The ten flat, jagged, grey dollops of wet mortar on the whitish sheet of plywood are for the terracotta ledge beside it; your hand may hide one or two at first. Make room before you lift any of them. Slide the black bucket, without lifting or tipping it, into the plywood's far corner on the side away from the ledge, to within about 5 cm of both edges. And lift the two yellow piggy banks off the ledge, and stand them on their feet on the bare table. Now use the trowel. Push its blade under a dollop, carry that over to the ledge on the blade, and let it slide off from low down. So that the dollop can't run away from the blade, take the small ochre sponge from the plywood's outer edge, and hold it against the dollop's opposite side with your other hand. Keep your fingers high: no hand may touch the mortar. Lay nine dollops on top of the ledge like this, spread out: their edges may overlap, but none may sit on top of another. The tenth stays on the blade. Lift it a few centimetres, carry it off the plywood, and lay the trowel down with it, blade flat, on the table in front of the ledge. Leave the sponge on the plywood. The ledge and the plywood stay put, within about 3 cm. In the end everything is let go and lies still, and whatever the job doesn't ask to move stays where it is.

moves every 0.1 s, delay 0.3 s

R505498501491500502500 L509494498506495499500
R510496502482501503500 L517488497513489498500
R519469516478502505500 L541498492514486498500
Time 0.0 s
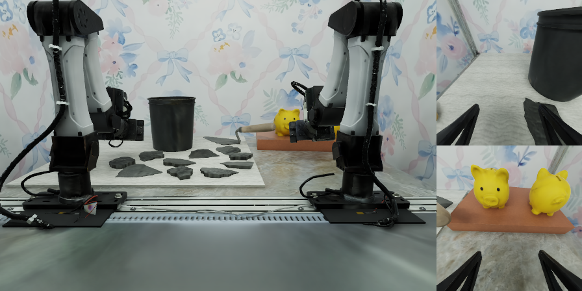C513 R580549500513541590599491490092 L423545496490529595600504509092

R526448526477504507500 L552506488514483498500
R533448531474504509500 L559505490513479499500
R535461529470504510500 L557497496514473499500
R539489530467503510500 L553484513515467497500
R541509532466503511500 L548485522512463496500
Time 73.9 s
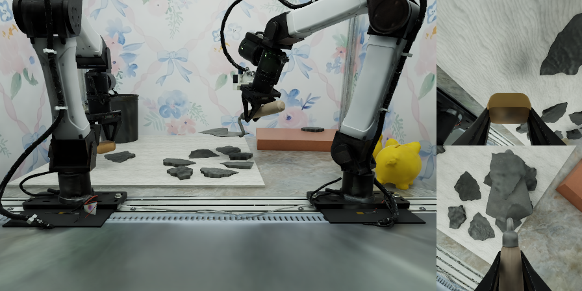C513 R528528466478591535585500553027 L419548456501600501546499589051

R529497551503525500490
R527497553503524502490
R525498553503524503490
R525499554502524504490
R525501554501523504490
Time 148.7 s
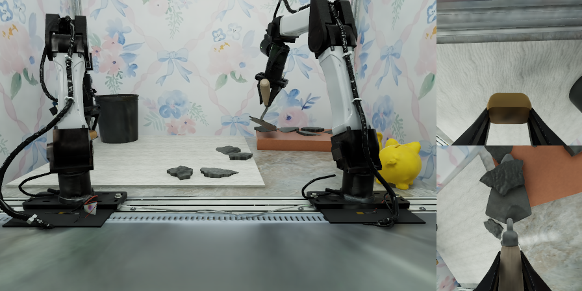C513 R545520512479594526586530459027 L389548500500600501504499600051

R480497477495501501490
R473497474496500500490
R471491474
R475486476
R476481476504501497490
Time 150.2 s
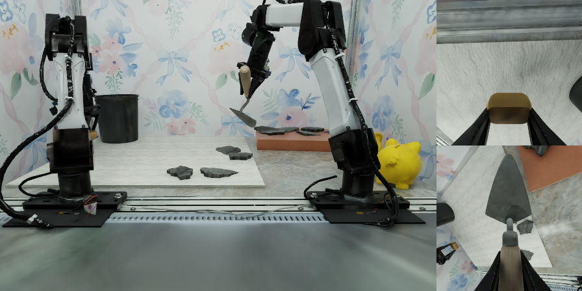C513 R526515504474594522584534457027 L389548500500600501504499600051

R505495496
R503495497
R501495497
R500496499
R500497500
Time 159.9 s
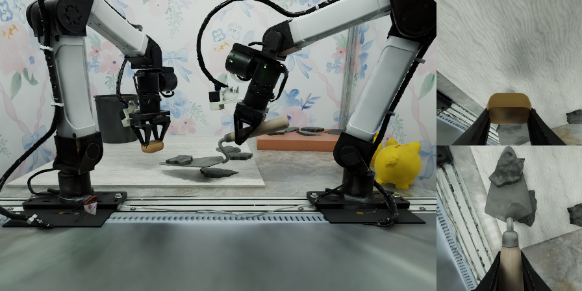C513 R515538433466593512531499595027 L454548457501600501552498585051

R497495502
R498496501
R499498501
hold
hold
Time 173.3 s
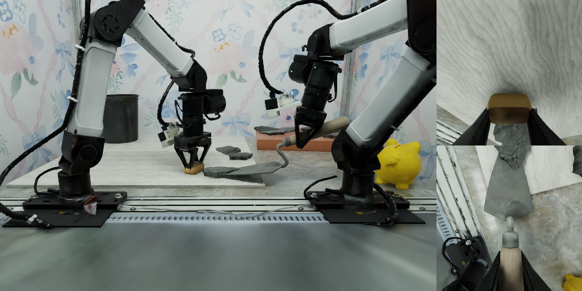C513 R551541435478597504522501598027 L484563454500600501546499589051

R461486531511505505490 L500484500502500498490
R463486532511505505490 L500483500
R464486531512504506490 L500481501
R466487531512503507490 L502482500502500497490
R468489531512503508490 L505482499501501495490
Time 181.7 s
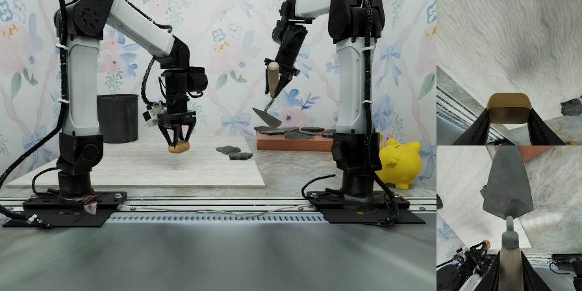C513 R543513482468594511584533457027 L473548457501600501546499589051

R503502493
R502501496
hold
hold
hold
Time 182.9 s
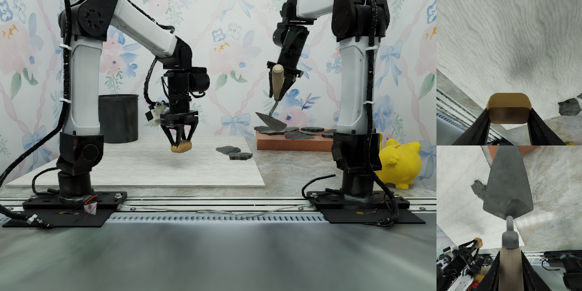C513 R548516472475597507592526470027 L478548462502600501545498589051

R539512475511460489490 L525500528498495502490
R541512480510459489490 L524500526497495503490
R541513486510458490490 L523501524497495503490
R541512490509457491490 L523501523496495503490
R541513496508456492490 L524502524497495503490
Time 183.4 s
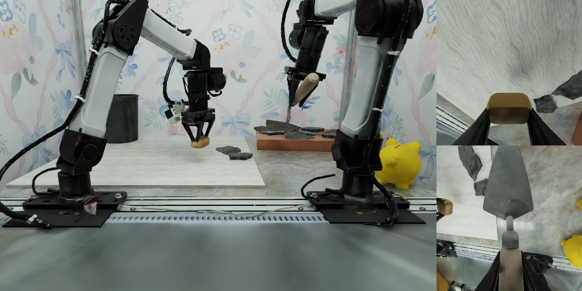C513 R561519459482598509598517510027 L490548476503600503541497591051

R540512501508455493490 L526503525497495502490
R538513508507455494490 L521509519497496502490
R536513512507455495490 L515515512497497503490
R531513518506456496490 L505519500495498504490
R527515522504456497490 L501520496496499504490
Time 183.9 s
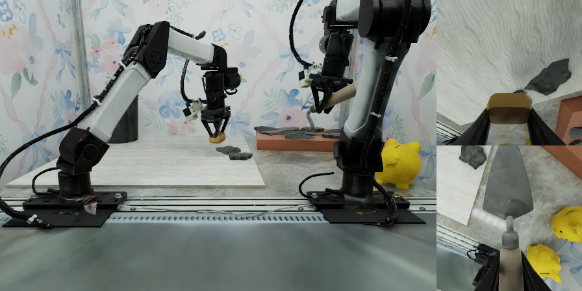C513 R578523455488599511585504553027 L503548492505600505536493593051

R517519524503460499490 L498515494496499503490
R510519525504464500490 L499512494497499502490
R498519518504474501490 L499511494497499502490
R489521509502483503490 L499511494497499502490
R485520501499491504490 L499510495498500502490
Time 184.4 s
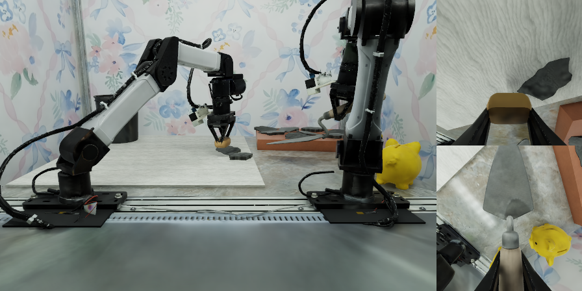C513 R589530462490599511548495588027 L505553494503600503535496594051

R484517497497495505490 L499510495498500502490
R488509499499497505490 L499509495498500502490
R491504500499499505490 L500507496
R493502500499500505490 L500504498
R492502499499500505490 L500502499
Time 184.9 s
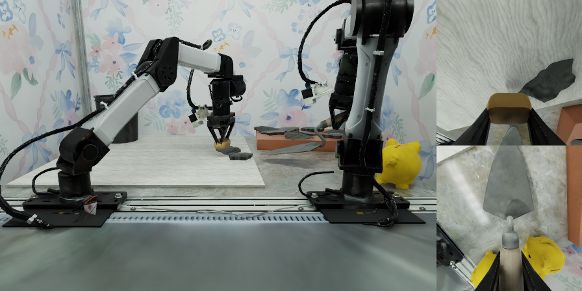C513 R587535463489599511538494592027 L505555493502600502535498594051

R492502499498500505490
R492502498498500505490
R492502498498500505490
R493502498498500505490
R494502498498500504490
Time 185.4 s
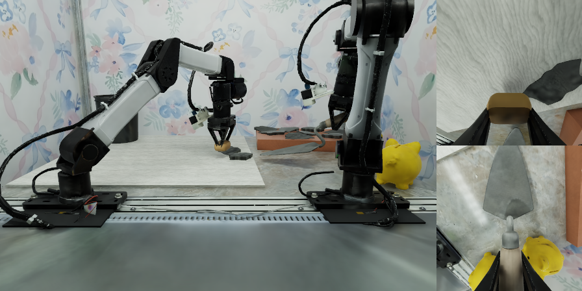C513 R588535464490599512538493592027 L505556492501600501535499594051

R496502498498500502490
R498502498
R499502499
hold
hold
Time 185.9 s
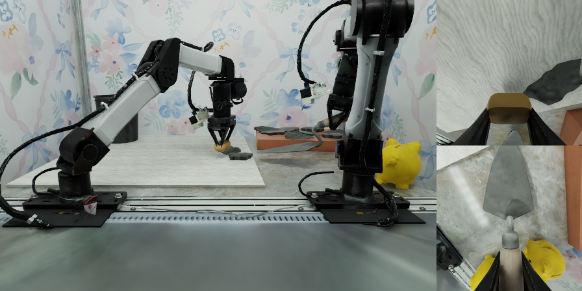C513 R586535463486598512537494593027 L505556492501600501535499594051

hold
hold
R496507503 L500505501
R491514507 L500510501
R490518507 L499515501
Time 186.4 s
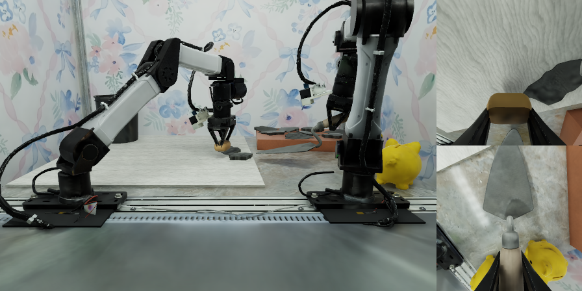C513 R586536463486598511538495593027 L505556492501600501535499594051

R493517507501501500490 L497518500
R498510507 L497516500
R501504508503501499490 L498511501
R503501507 L500502503503500498490
R503501505 L500497504503500498490
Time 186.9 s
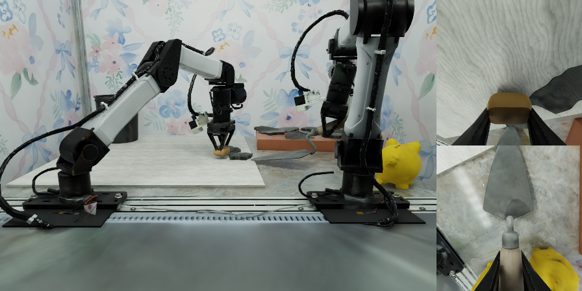C513 R581541463484598508537499593027 L504562491499600499535502594051

R504500504 L504495503
R504500504 L507494503
R503505505 L505495502
R501509504501501498490 L504497501
R498508505 L502499500
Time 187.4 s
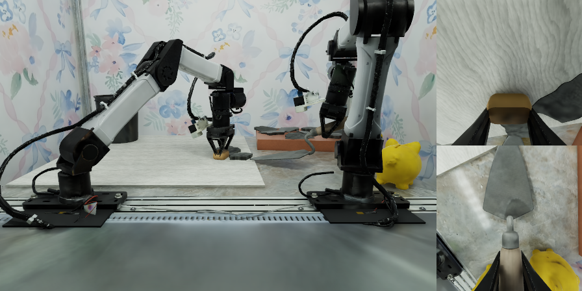C513 R581541464484598509537497593027 L504563491500600500535500594051

R497506506500502497490 L502499501
R493501510501502496490 L504501497499500501490
R490496514502502496490 L506502493498499502490
R484491512500501497490 L512502490
R482486510499502497490 L516501488
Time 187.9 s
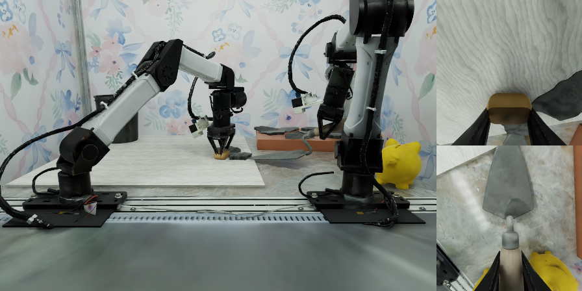C513 R579543466484598511538496592027 L504563492499600500534500594051

R480484510500502498490 L517500488
R478483512 L514500489
R475486519504502500490 L509498491
R472487527507502501490 L505496494
R472489527508502502490 L503494495498501499490
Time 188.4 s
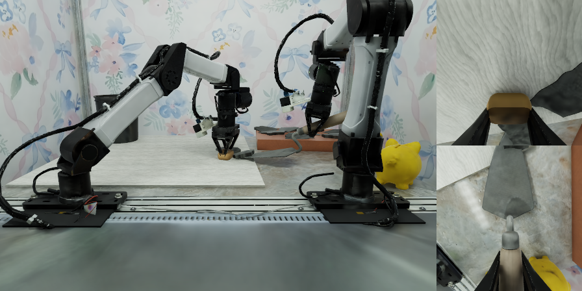C513 R571541469487599508537497593027 L509563490498600501534500594051

R474489526508501502490 L504493496
R477490524507501503490 L508493494498502497490
R479491523507501504490 L511493492498503495490
R483488517506500505490 L505486493497504494490
R485483511506499505490 L496479495497504494490
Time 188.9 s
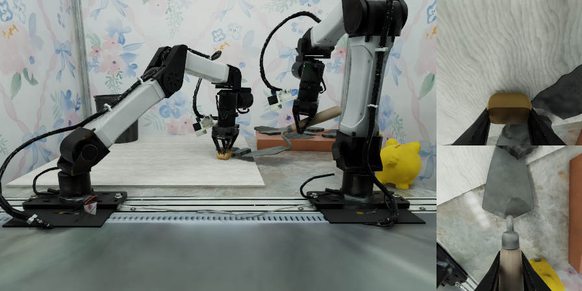C513 R564540472490599507537497593027 L506562490493600501532501595051

R490481507507498510490 L488471498497504494490
R495479502508497515490 L482463502498503493490
R499484503508498515490 L480452508501503493490
R501490504508499514490 L478445513503502492490
R498493505508498510490 L483455510503502494490
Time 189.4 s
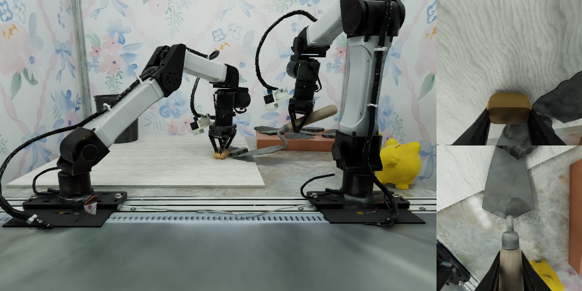C513 R562539472488599506538499593027 L503561490494600498534504594051

R496494507507498508490 L490466507503502495490
R495490508507498506490 L496475501502502496490
R495488509507498505490 L499479498502502497490
R495488508507498505490 L500479498502502497490
R496488508507498505490 L500479498502502497490
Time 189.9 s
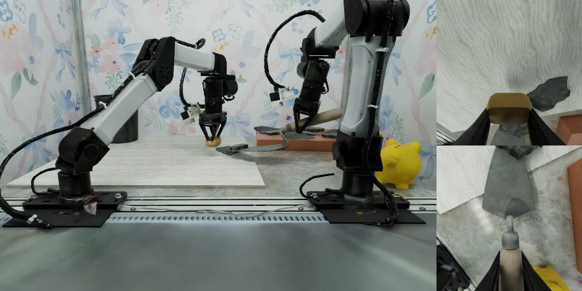C513 R563539471480598508539501592027 L497553495498600499533501594051

R496488507507498504490 L500479498502502497490
R497490506505499503490 L500479498502502497490
R498494504503499502490 L500480499502502497490
R499498503 L501484500502501497490
R500498503 L500492500
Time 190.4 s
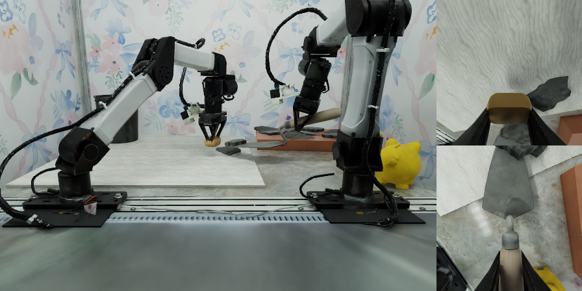C513 R563537472476596512538497593027 L497552495498600499534501594051

R500499502
R500499502 L500504500
R500499502 L500505500
L500505500
L499505500
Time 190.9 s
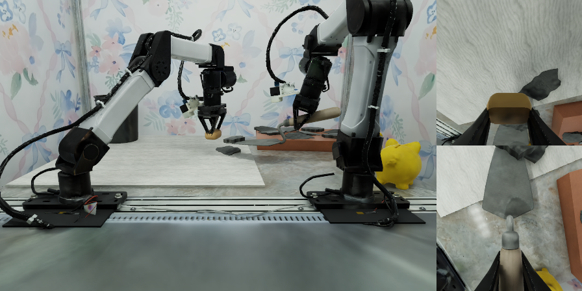C513 R562537472475596513537497593027 L497546495501600502535498594051

L499505500
L500504501
L501502502
L502501502
L501501502
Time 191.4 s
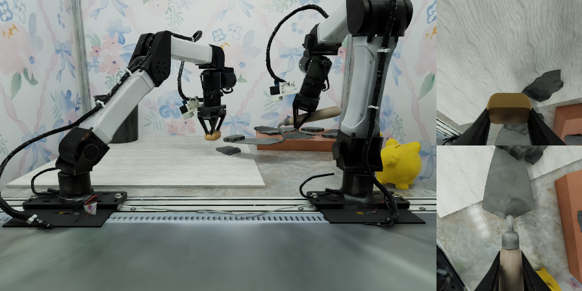C513 R562536473475596514537496593027 L497547494501600501535499594051

hold
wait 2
R502503503505501501490
R503504506510502503490
R507508503512508504490
R510509499512513504490
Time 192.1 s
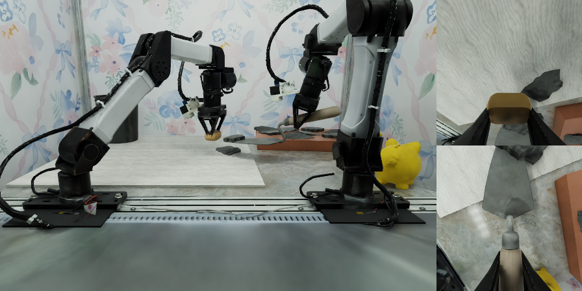C513 R562536473475596514537496593027 L497547494501600501535498594051

R507504493512521502490
R504500490512527499490
R498494490511533499490
R495490493510536498490
R493492499509539500490
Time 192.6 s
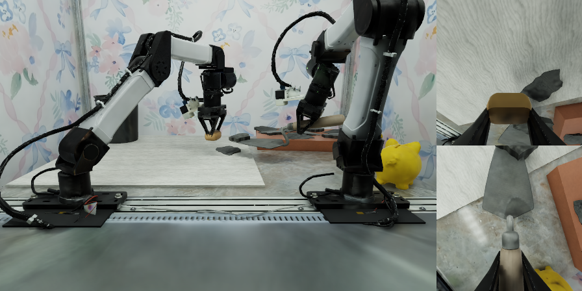C513 R565540469476593528552488584027 L497547494501600501535498594051

R493495503508541501490 L500502500
R492496512508543502490 L500502500
R490494520510543502490 L500502500
R489494526511542502490 L500503499
R487494530512542501490 L500503499
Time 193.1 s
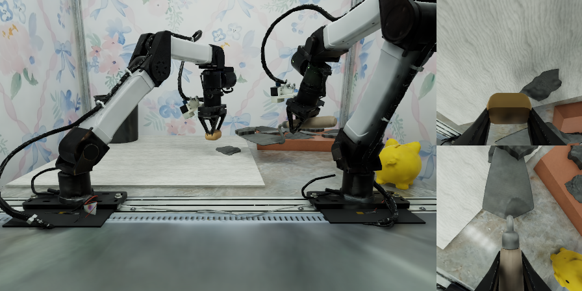C513 R557538463487592537578486562027 L497547495502600502535498594051

R486491535514541502490 L499502499
R484488539516541502490 L499502499
R487489539515540500490
R489492538513539497490
R490492539510536496490
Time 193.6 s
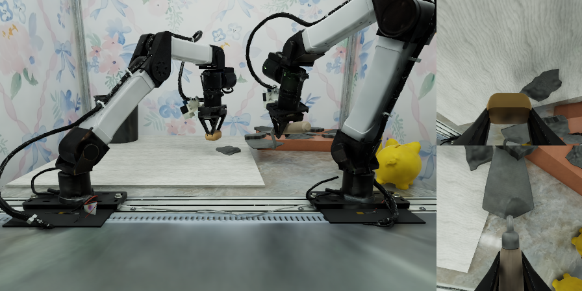C513 R547542465499593536595490528027 L497547495501600502535498594051

R491491539508534496490
R499482534502526500490
R507474527498519505490
R515469517493512508490
R521469512490508509490
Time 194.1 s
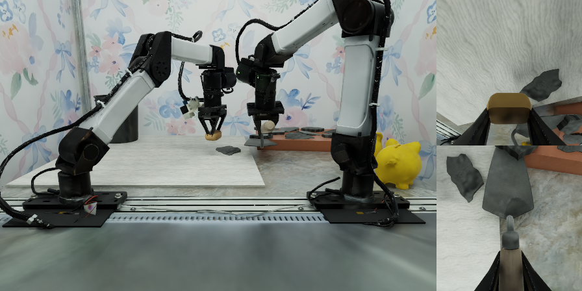C513 R536542476507595532600495493027 L497547495501600502535498594051

R521472510489505509490
R519476508488502509490
R514482504489500508490
R510487500491499507490
R507494497495498503490
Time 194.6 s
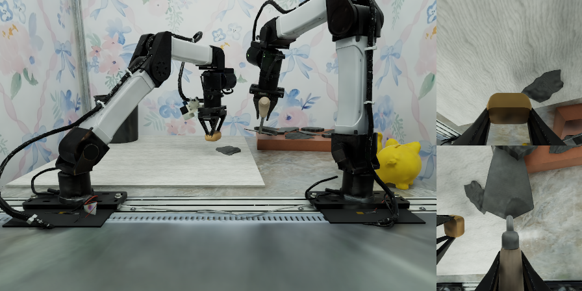C513 R538529483488597519596516479027 L497548494501600501535499594051

R507499497498498499490
R507501500501498496490
R509501503502499494490
R510492503496499500490
R510482502489500506490
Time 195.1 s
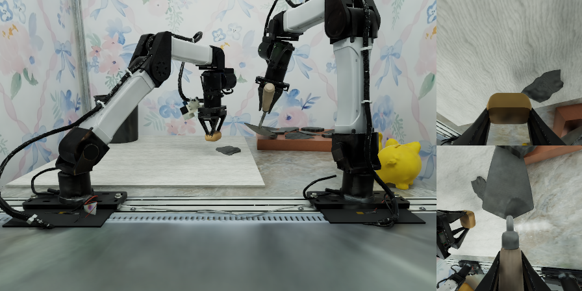C513 R539525482476597510594525477027 L497548494501600501535499594051

R512475510488502510490
R513475513487504512490
R504484501491502507490
R494492488495501503490
R486499476497499498490
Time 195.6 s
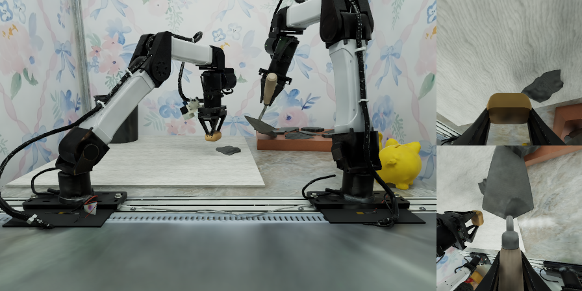C513 R541517488466594504589534471027 L497548494501600501535499594051

R481499472498499496490
R481495474500501496490
R483492477503502496490
R483491477505502494490
R481493475505502492490
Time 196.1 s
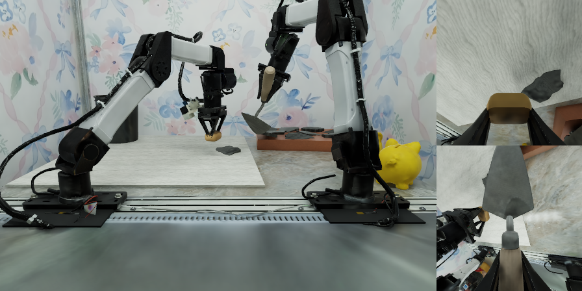C513 R535516484462593498588535469027 L497548494501600501535499594051

R484496478504501492490
R490498483502500492490
R501501491502502492490
R507502497502503493490
R510502499503503493490
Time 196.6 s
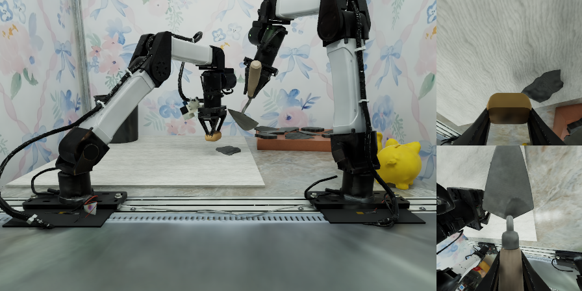C513 R524513475464593499590535473027 L497548494501600501535499594051

R510501499503502494490
R510501499503502494490
R510501499502501494490
R508501498502501495490
R506500497501500496490
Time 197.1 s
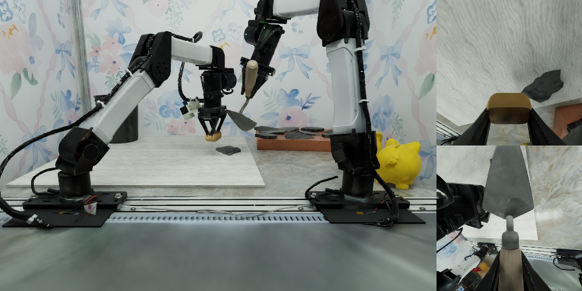C513 R524513475466594500590533472027 L497548495501600501535499594051

R504500497
R502501498
hold
hold
hold
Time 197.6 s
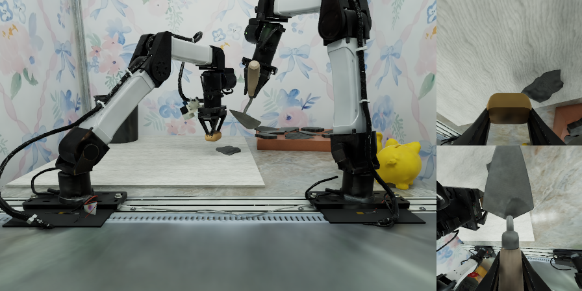C513 R526513474470595502591529472027 L497548494501600501535499594051

hold
R505510500505490492490 L496504508
R511519501511480484490 L492508515501499500490
R520529502515469474490 L485509523501497500490
R526531507519462468490 L480510530502496499490
R533528517522458465490 L475511529500496501490
R537524525524456463490 L472513523498496502490
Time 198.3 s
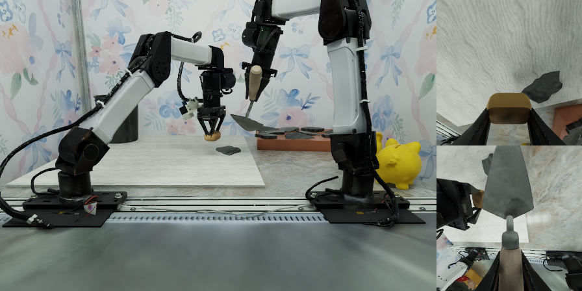C513 R528518472481598502597519487027 L495548497501600502533498594051

R539516535525456462490 L474513522498497502490
R538510542526456461490 L474513520497497502490
R537501551527458461490 L478517520497497502490
R537495558528460462490 L481522518497498502490
R532498554527466466490 L488531508495499502490
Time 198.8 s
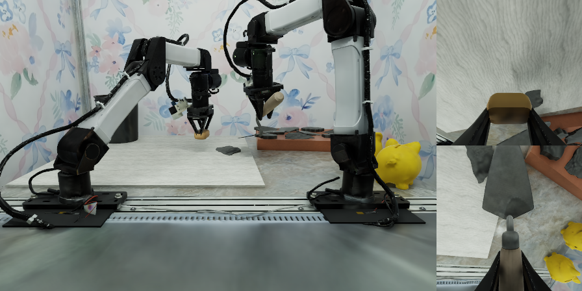C513 R540531475517596521588476540027 L485549508502600504525495597051

R527503549526471470490 L494536502494501503490
R521509536522481477490 L500523500496501502490
R514511526519489484490 L502511500498501501490
R500501519515496491490 L502506500
R492498510509500494490 L502503500
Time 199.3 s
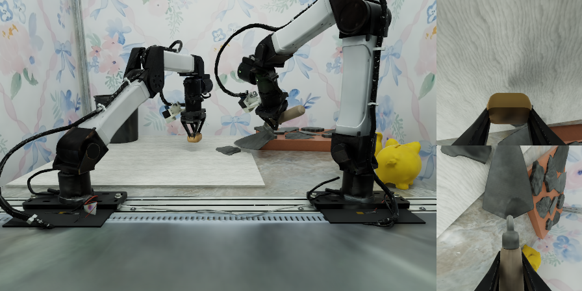C513 R551540484533579551546439565027 L480554513501600502522498598051

R485497501506502495490 L502503500
R479499495505503496490 L502503500
R477499491504504497490 L502503500
R477499488503504498490 L502503500
R477499487503504498490 L502504500
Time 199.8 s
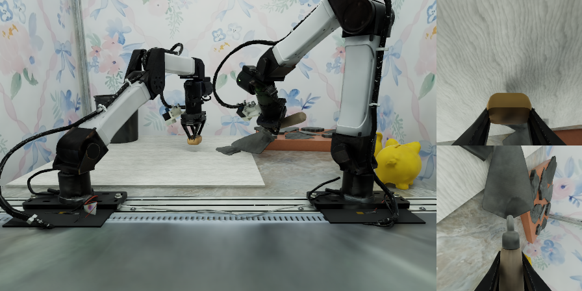C513 R548541485534572560537431562027 L480555513501600502522498598051

R477498486503504498490 L501505499
R479500488502503498490 L500507497
R482502489500502498490 L500506497
R500493491492501504490 L500504498
R516484492485500510490 L499503498
